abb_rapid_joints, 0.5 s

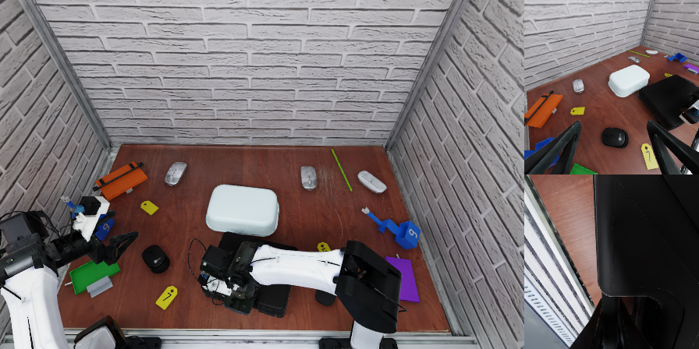R joints 68 100 68 -53 -3 -6, 116 0 59, -3 9 -100, 96 -29 -5, 15. L joints 36 51 48 -55 62 55, 238 291 244, 71 -57 -41, -62 -78 -1, 91. Camera -119 -43 881, 63 -1 -77, 0 -100 2
T_ROB_R: MoveAbsJ [67.9,100.3,67.9,-53.0,-2.6,-5.8], vmax, fine, tool0;
T_ROB_R: g_MoveTo 15.5;
T_ROB_L: MoveAbsJ [36.1,50.8,48.4,-55.4,62.0,55.4], vmax, fine, tool0;
T_ROB_L: g_MoveTo 91.0;

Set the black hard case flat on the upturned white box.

T_ROB_R: MoveAbsJ [67.9,95.9,71.8,-55.6,-0.6,-6.2], vmax, fine, tool0;
T_ROB_R: g_MoveTo 0.0;
T_ROB_L: g_MoveTo 92.2;
